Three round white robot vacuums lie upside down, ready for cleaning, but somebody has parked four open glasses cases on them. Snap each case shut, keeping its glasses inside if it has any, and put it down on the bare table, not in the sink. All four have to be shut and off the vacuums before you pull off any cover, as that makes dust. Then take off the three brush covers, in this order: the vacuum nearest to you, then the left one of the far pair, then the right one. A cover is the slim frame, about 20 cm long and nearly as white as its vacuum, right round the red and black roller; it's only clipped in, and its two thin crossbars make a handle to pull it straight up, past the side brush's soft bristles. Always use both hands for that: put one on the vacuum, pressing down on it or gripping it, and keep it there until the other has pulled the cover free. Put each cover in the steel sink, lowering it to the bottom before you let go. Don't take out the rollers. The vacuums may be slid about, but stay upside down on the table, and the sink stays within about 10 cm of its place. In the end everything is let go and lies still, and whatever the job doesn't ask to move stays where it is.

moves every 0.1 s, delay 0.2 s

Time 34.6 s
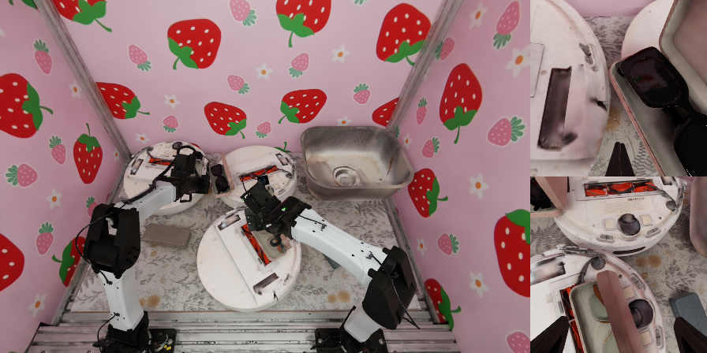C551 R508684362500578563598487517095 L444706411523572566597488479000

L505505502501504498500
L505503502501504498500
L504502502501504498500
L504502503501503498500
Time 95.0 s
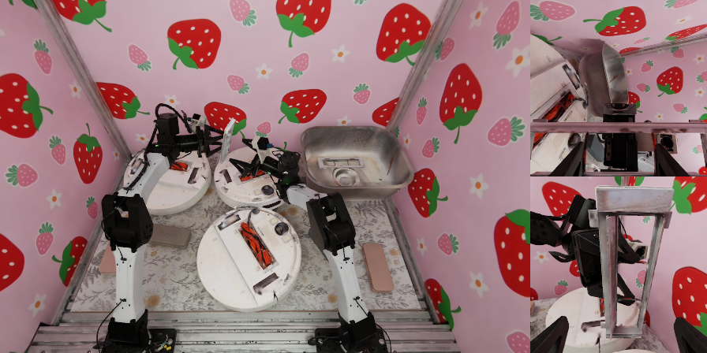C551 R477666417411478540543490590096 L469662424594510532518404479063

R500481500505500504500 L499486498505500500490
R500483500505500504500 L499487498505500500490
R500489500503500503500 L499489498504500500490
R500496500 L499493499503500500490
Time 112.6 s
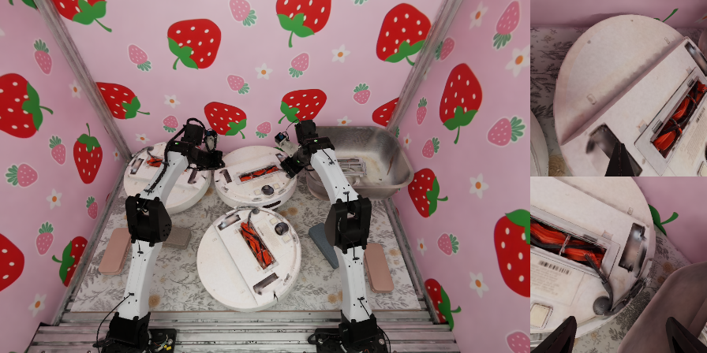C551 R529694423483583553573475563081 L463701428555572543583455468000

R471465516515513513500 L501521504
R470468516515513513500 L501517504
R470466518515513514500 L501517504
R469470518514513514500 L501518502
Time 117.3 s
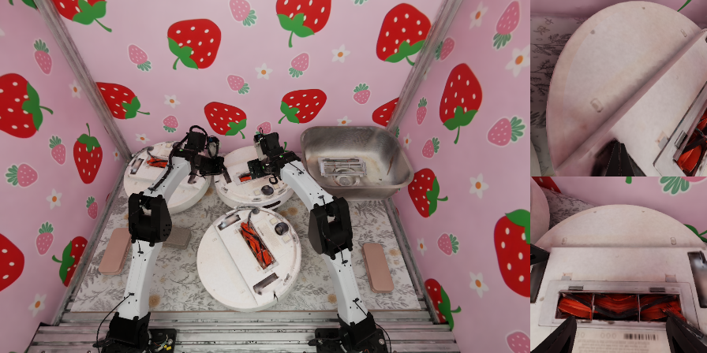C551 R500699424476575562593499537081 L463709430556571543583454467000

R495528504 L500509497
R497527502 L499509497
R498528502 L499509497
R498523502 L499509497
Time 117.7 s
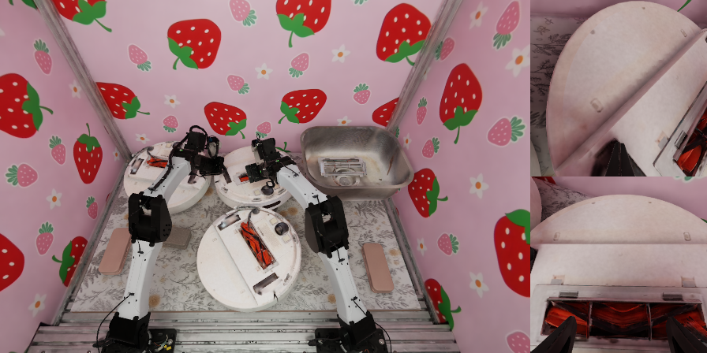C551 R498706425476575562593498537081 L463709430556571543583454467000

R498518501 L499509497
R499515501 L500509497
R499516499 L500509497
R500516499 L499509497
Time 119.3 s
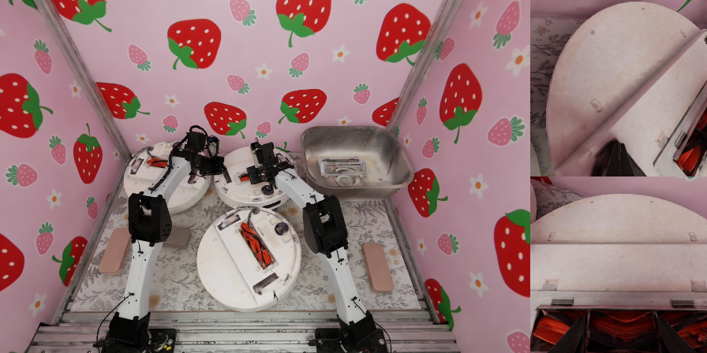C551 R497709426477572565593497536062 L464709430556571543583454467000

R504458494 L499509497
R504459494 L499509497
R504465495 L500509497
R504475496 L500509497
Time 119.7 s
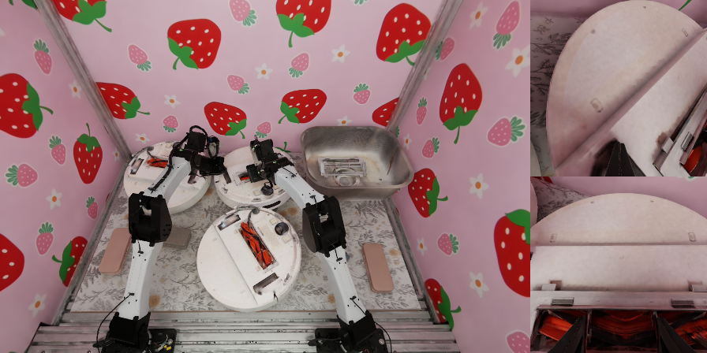C551 R497706426478575563593497536062 L463710430556571543583454467000

R503476498 L500509497
R501473501503500501490 L500509497
R500472502504500502490 L499508498
R500474503505500502490 L499509497
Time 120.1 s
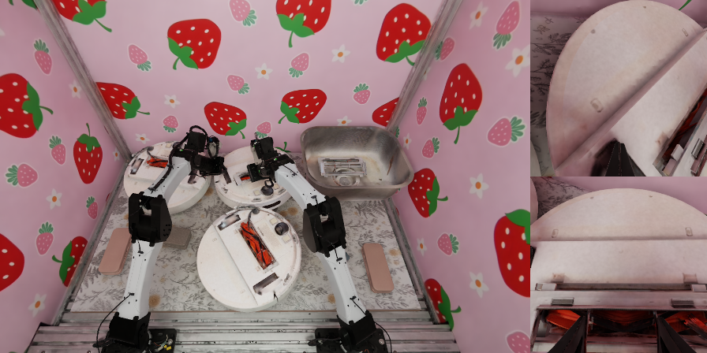C551 R498705424479577560593497536062 L463710430556571543583454467000

R501483501503500501490 L500508498
R501486500 L500508497
R501487500 L500508497
R500486500 L499509497
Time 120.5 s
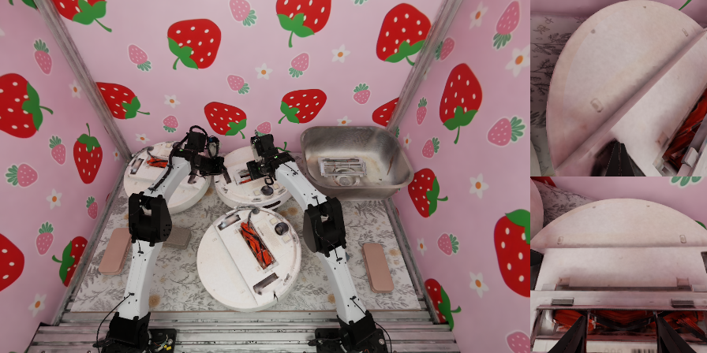C551 R498702425478576561593498536062 L463710430556571543583454467000

R500487501 L499508498
R500490501 L500509497
R500495501 L500508497
L500508498
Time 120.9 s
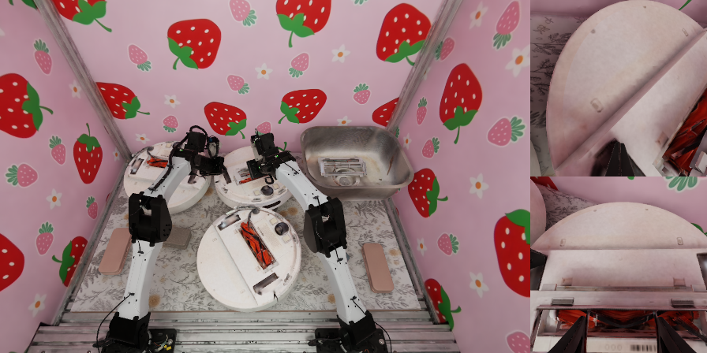C551 R498699425478575562593498536062 L463710430556571543583454467000

R500503500 L500509498
R500503501 L499508497
R501503501 L499508497
R500503501 L500509497
R500503500 L500509497
R500503500 L499509497
R500503500 L499509497
R500503500 L499508498
R500503500 L500509498
R505486500501501501490 L499497497
R510469500503502503490 L499486497499500500500
R513455499504503504490 L498481496
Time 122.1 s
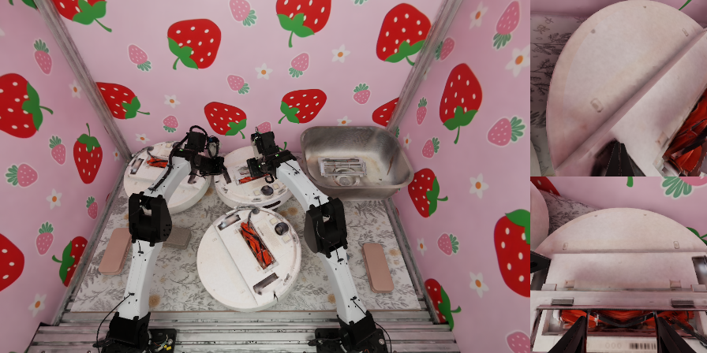C551 R498698425478574563593498536062 L463710430556571543583454468000

R515445498506504505490 L498475496
R517440498506505505490 L499470499
R513454497504504504490 L500470502504500499500
R518462496502504503490 L501471504506500498500
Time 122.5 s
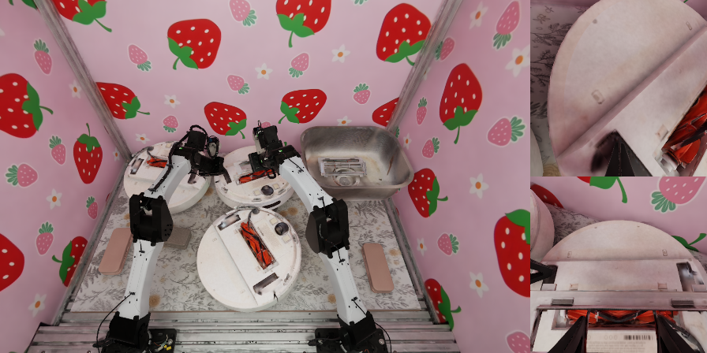C551 R500688425477571566594498534062 L463709428555574539584454470000

R524471494499504502490 L501472506507500498500
R530471494498504502490 L501472507508500498500
R539474494497505501490 L502471507508501498500
R543484493495504501490 L502471508508501497500
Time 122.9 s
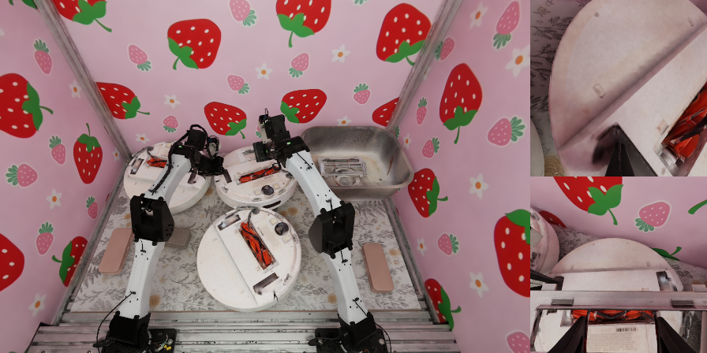C551 R505675426478568570595499531062 L462709427554576537584454471000

R545497490492503499490 L502472507508501498500
R532502490492501499490 L502474509509501497500
R530502490492500499490 L502476510509501497500
R531502490493500499490 L503477510509501497500
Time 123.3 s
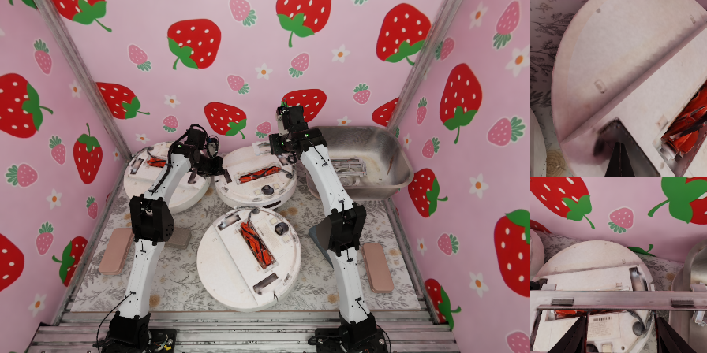C551 R520668426484569571597499523062 L462709426553577536585455473000

R536501490493500500490 L503478507507501498500
R528505491493499500490 L503480505506501498500
R532505491493500500490 L502482503505501498500
R533504490494500500490 L501486501503501498500
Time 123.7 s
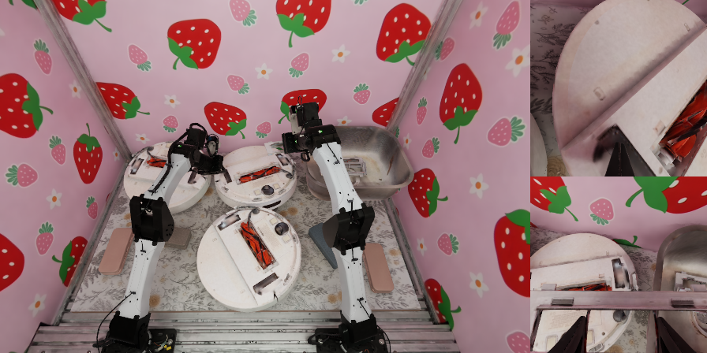C551 R531668424487572568598499520062 L462707428554575539584455471000

R537501490494500500490 L501492500
R526499490496499501490
R530500491496499500490 L500505499
R530501491496499500490 L500505499
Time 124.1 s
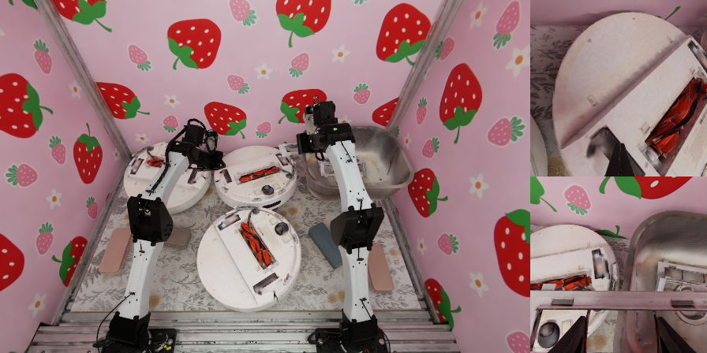C551 R544669423490576564599499516062 L463702429556572542583454468000

R536503490495499500490 L500506499
R526504491495499501490 L500507499
R529504491496500501490 L499508498
R530503492497500501490 L499508498
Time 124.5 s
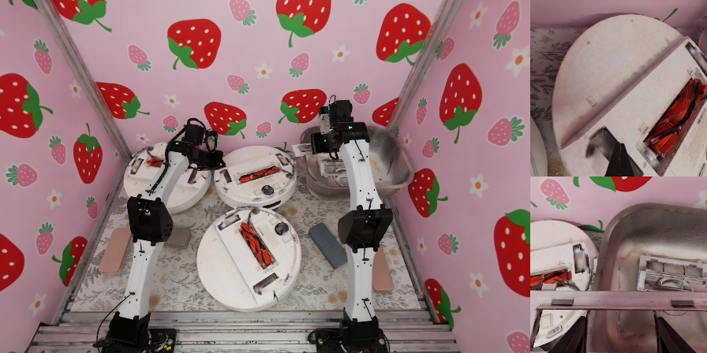C551 R556669422494578563599497514062 L463701429556571542583454467000

R535505492496500500490 L499507499
R524504493497499501490 L500507499
R527511493495500501490 L500507499
R526518494493499501490 L500507500
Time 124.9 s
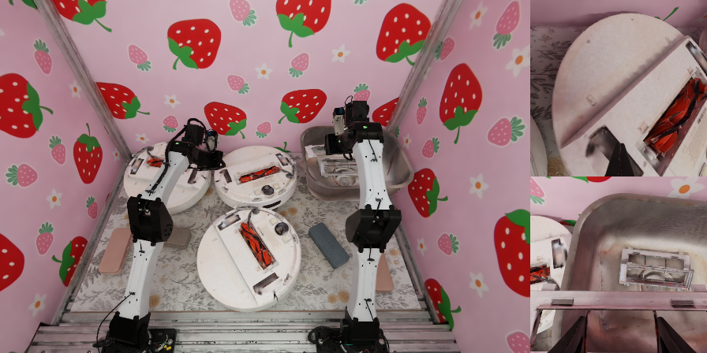C551 R568670420497579561599496510062 L463701429556572542583454468000

R530525494492500501490 L500507500
R518524496492498502490 L500507500
R515540497489499503490 L500507500
R510552498485499503490 L500506500
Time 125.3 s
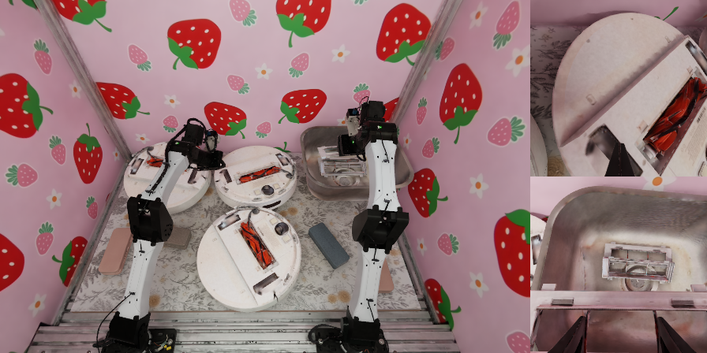C551 R578669418500580560600495507062 L463701428556572542583454468000

R510563498483500504490 L500504500
R505556499485500504490 L500502500
R505557498485500504490
R508558497485502504490
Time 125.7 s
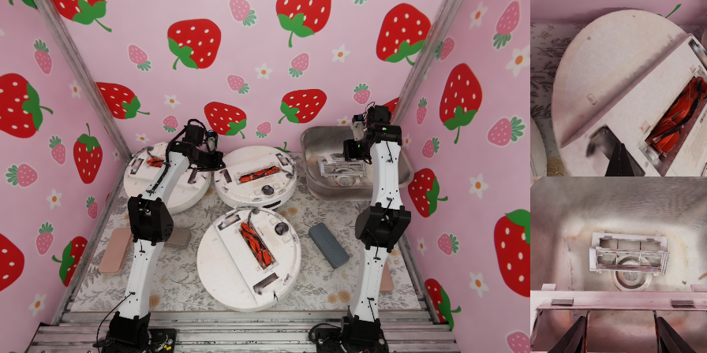C551 R585678417501585553600495505062 L463702428556572541583454468000

R506551496486501503490
R506557496485502503490
R505559495484502503490
R506562494484503503490
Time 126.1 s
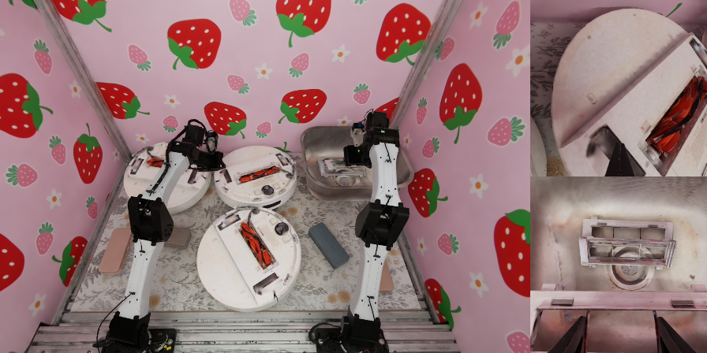C551 R587687417501588547600497504062 L463702428556572541583454468000

R507564493483503503490
R505552493486503503490
R503548494487502503490
R500542495490502503490
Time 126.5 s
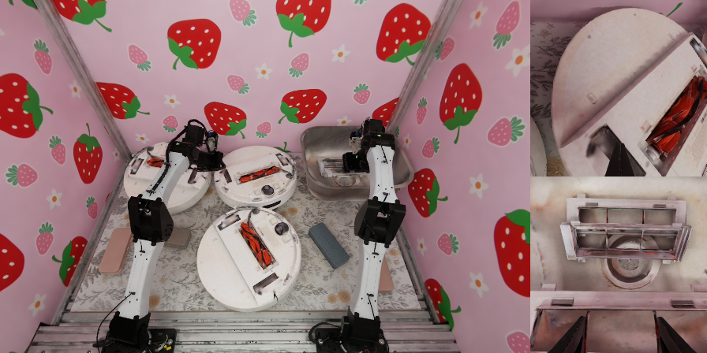C551 R589699417501592538600498502062 L463703428556572541583454468000

R499538495491501503490
R499537495492501503490
R500535496493501503490
R499536496493501503490
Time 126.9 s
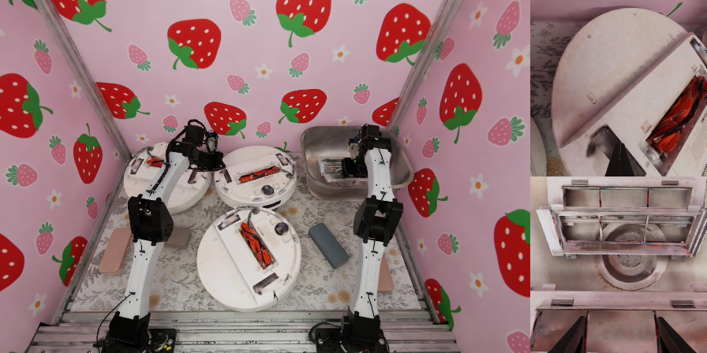C551 R590706417501594533600499502062 L463703428556572541583454468000

R499533496493501502490
R499532496494501502490
R499532496494501502490
R499534494493501503490
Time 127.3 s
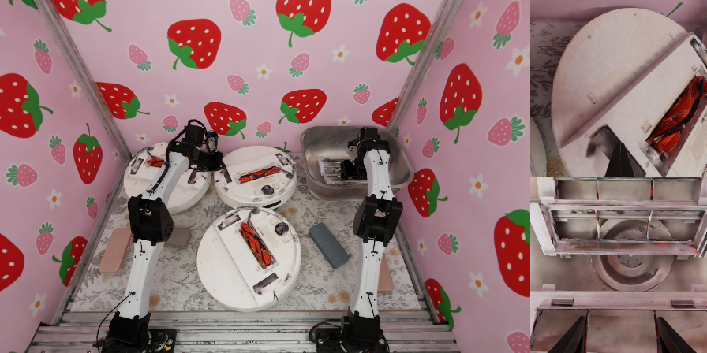C551 R590709417501595532600499502062 L463703428556572541583454468000

R499527495495501502490
R499523495495501502490
R499521494495501502490
R499515495496501502490
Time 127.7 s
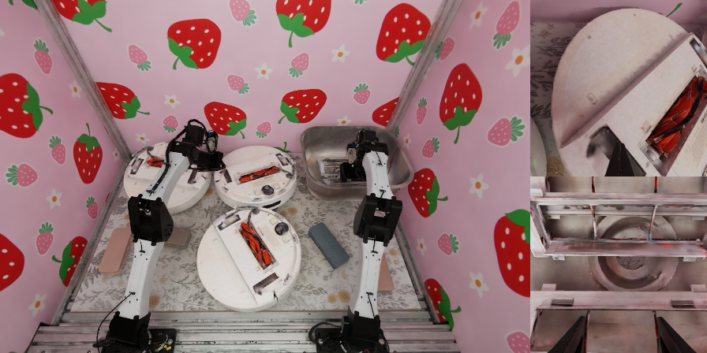C551 R590714417501595530600499502062 L463702428556572541583454468000

R498516495496501502490
R498516494495501502490
R498514494495501502490
R499511495496501502521
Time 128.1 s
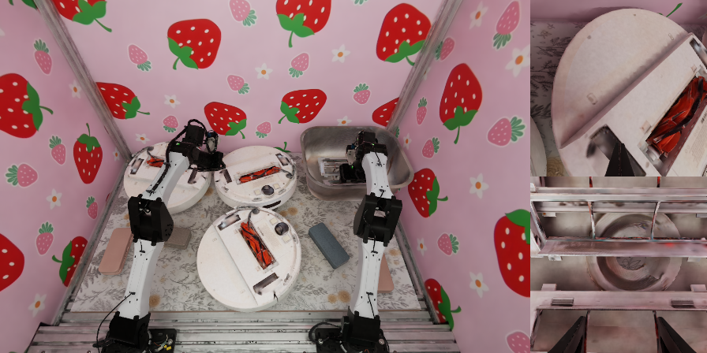C551 R590715417501595530600499502062 L463702428556572541583454468000

R499511495497501502521
R499509496497500502516
R499507497
R498502500
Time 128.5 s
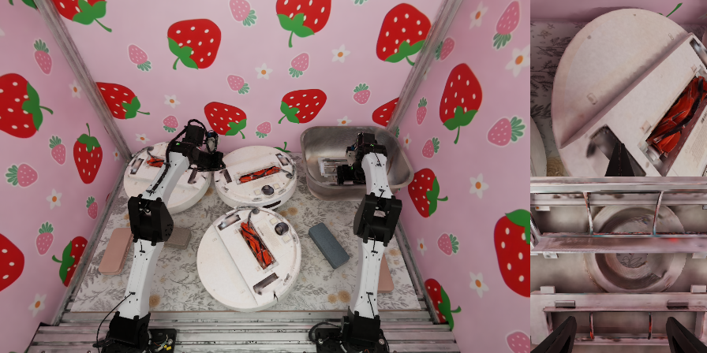C551 R590717416500596528600500501081 L463702428556572541583454468000

R498499501
R498496502
R499495502
R499496502
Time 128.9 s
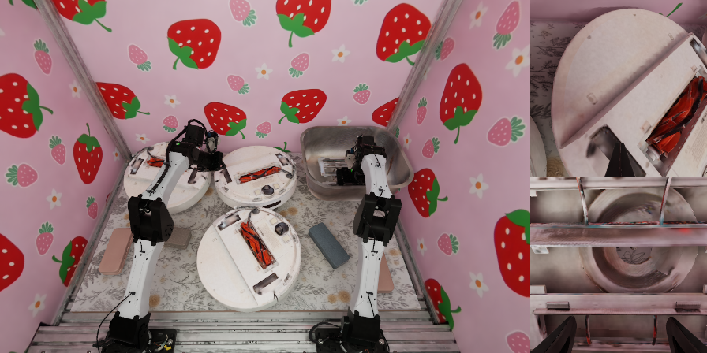C551 R590719415499597525600501501082 L463702428556572541583454468000

R500496502
R500496502
R500498500
hold
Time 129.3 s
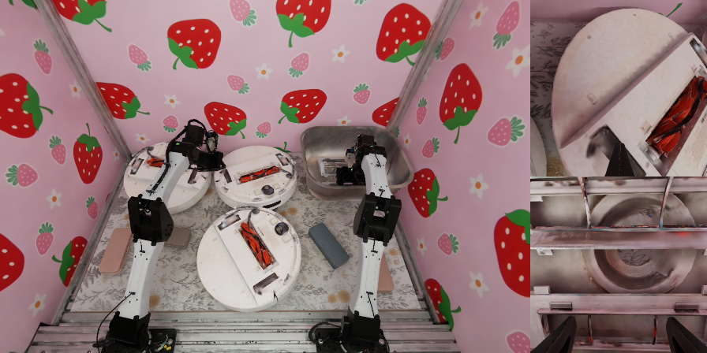C551 R590719415499597526600501501082 L463702428556572541583454468000

hold
hold
hold
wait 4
R500498501
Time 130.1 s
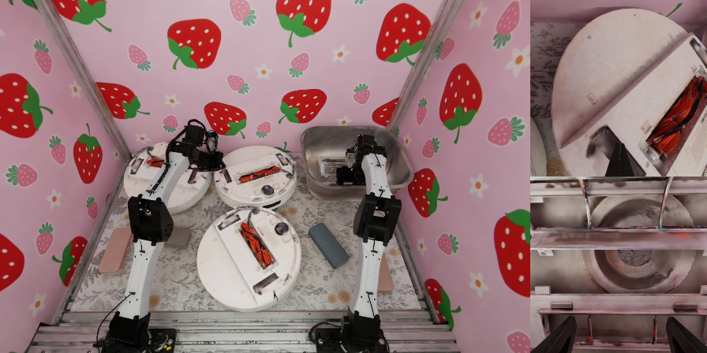C551 R590719415498597526600501501082 L463703428556572541583454468000

R500498501
R500497501
R500482501503500499500 L500486500503500500500
R500466501506500499500 L500471500506500499500
R501450502509500498500 L498462495506500499516
R501434503511500498500 L496454489505499499516
R501426500513500498500 L495448484505500499533
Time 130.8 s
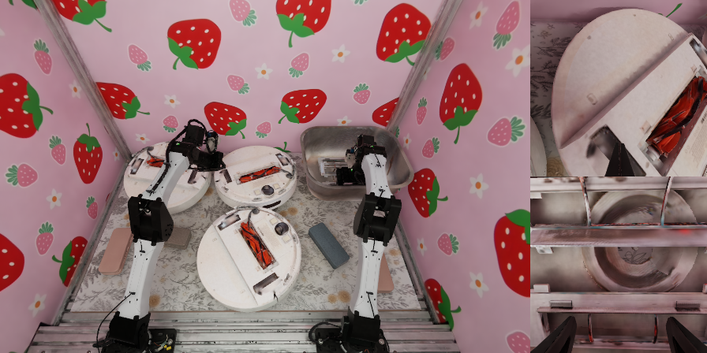C551 R589718415498597526600501501082 L463703428556572541583454468002

R500428495512500498500 L494443481504500499522
R498444487507500499500 L494447481503500499512
R496454480503500499500 L494455479502500500521
R495462476 L493459480501500500521
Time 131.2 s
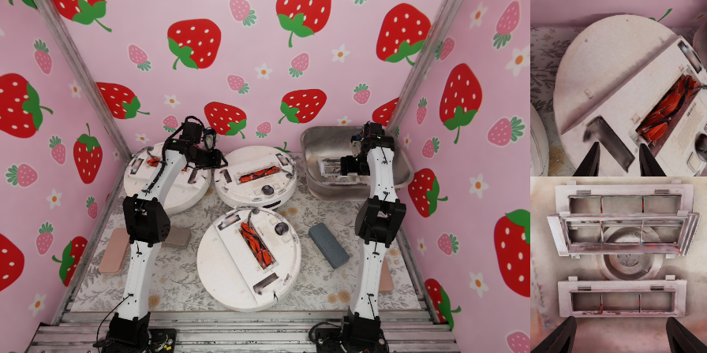C551 R590699416501593537600499501082 L463696426556572542583454468036

R495466473500500500500 L493459480501500500512
R496469474 L493461482
R498478483500500500500 L494464486
R498489484 L494462487504500500519
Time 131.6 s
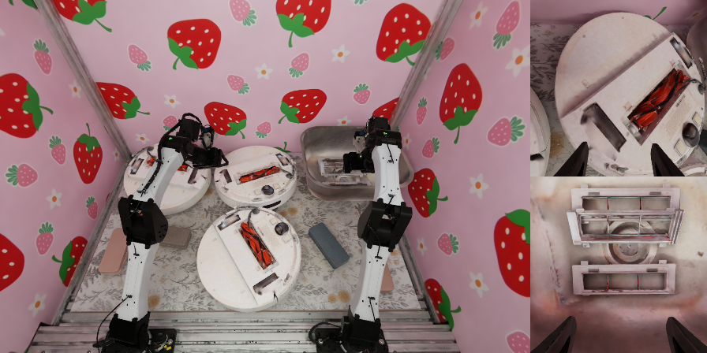C551 R589689409501593537600499501082 L462692422555573540583454469057

R498496485 L494462487504500500519
R497496484 L494463486504500500511
R498488490504500499500 L493463487504500500500
R500485495506500499500 L493464487504500500500
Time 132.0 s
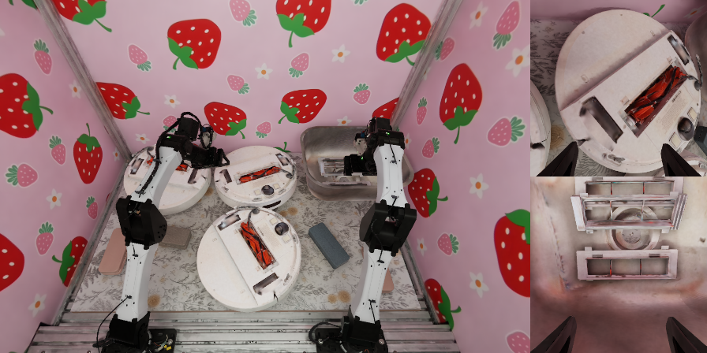C551 R587689403500594533600500501082 L461689420555574539583454469076

R500486497506500499500 L493467488503500500500
R500489497505500499500 L493468488
R500491496504500499500 L493467488503500500500
R500491499504500499500 L494469490504500500500
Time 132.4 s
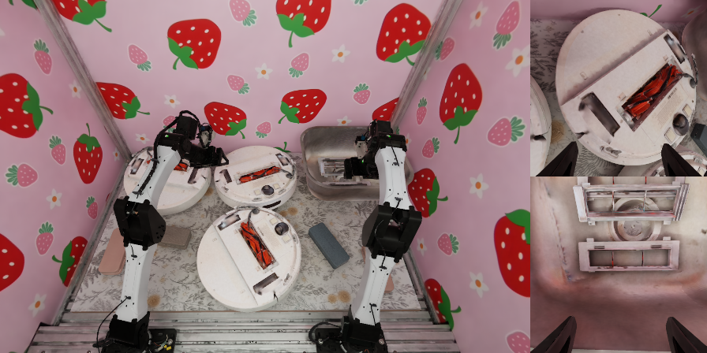C551 R587688400500594533600500501082 L461687418555574539583454469076

R501490501504500499500 L494468492505500500500
R501489503504500499500 L494469493505500500500
R501490502504500499500 L494469493505500500500
R501490502504500499500 L494469493505500499500
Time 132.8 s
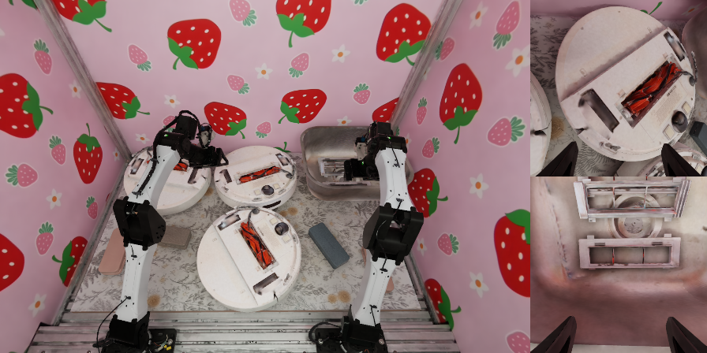C551 R586688398500594534600500501082 L461687417555575538583454470076

R501490502504500499500 L495472495505500499500
R501491501503500499500 L496479497504500499500
R500494501 L499493499
L501504500
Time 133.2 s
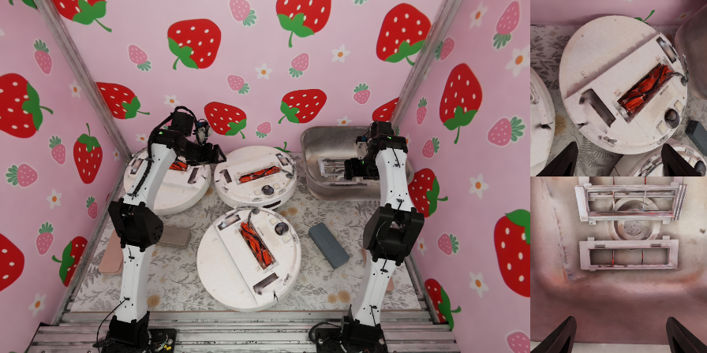C551 R587687399500594535600499501082 L459679416555572541583455468076

L502509500
L501509500
L502509501
L502508501
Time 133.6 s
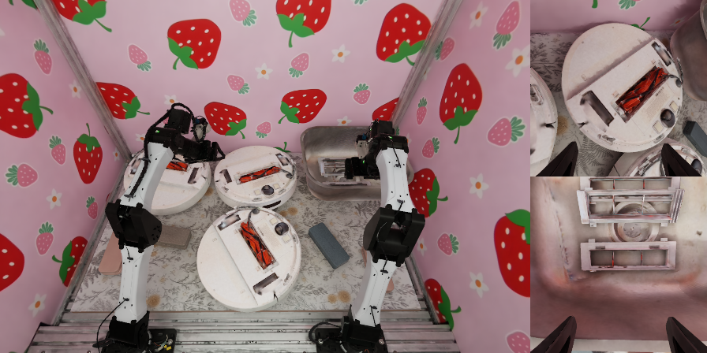C551 R587685399500593536600499501082 L459677416556572542583455467076

L501508501
L501507501
L501507501
L501507501
L501507501
L501506501
L501503502
L501501502
hold
L500496501
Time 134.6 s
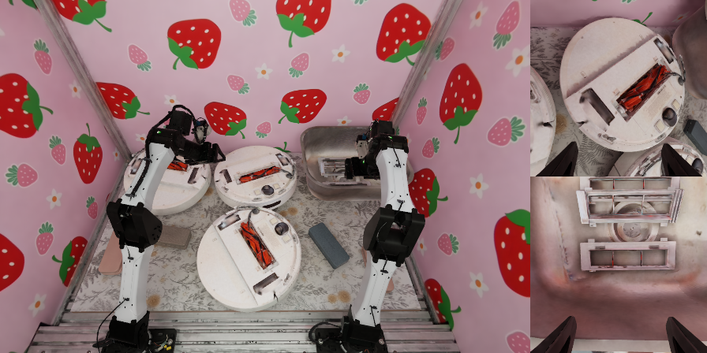C551 R587685399501593536600499501082 L459679415556573540583454468076

L500495500
L500495500
L500495501
L500495500
L500496500
L500496500
L500496500
L500496499
L500496499
